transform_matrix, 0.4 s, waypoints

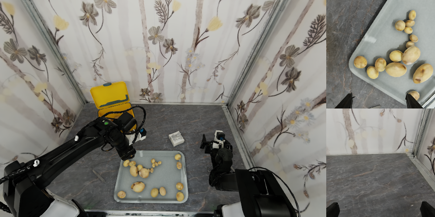R 366 -327 131, 98 -10 -15, -10 -100 1, 95. L 260 114 165, 10 -15 -98, -82 -58 0, 63. Camera -44 -50 803, 68 0 -73, 1 -100 1
right matrix: 0.151 -0.096 0.984 0.366 -0.003 -0.995 -0.097 -0.327 0.989 0.012 -0.150 0.131; gripper: 0.095
left matrix: 0.569 -0.816 0.102 0.260 -0.802 -0.578 -0.149 0.114 0.181 0.003 -0.984 0.165; gripper: 0.063

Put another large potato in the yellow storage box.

right matrix: 0.150 -0.097 0.984 0.366 -0.003 -0.995 -0.098 -0.327 0.989 0.012 -0.149 0.131
left matrix: 0.177 -0.984 -0.007 0.176 -0.984 -0.177 -0.015 0.096 0.014 0.009 -1.000 0.146
